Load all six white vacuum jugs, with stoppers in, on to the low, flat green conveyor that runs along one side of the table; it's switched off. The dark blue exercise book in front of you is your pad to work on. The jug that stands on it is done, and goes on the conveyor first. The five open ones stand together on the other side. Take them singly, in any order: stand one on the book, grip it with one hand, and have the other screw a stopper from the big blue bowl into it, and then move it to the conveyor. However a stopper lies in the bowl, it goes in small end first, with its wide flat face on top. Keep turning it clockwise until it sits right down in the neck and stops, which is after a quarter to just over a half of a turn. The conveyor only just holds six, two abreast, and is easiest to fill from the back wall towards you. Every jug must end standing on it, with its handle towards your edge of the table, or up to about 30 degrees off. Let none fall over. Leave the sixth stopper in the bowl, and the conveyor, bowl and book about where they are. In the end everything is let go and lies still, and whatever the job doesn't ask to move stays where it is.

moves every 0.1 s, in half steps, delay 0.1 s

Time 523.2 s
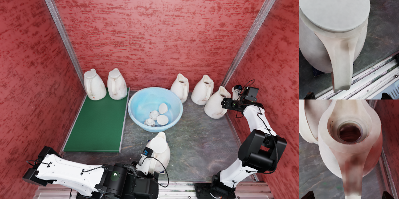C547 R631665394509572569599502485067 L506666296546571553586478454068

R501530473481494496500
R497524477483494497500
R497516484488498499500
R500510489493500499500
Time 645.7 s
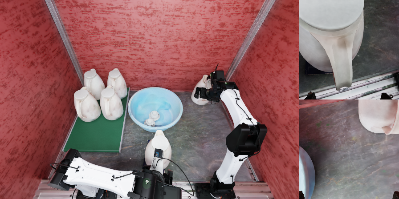C547 R590660405495584554599513489089 L516665295529573561595481477067

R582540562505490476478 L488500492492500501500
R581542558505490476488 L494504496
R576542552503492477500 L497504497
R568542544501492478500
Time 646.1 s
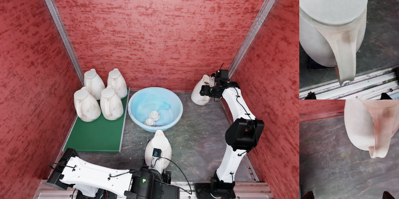C547 R600662414498580560599511489068 L515665294529576558595481477067

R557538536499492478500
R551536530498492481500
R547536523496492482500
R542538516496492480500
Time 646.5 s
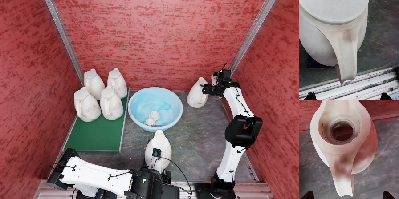C547 R605663420499577564599510490068 L515665294529576558596481477067

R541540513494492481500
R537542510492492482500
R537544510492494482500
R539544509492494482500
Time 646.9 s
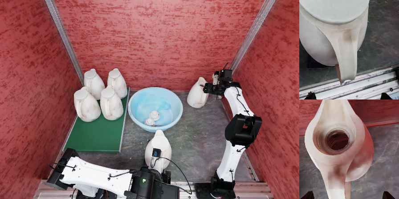C547 R607664423499575566599510491068 L515665294529576558596481477067

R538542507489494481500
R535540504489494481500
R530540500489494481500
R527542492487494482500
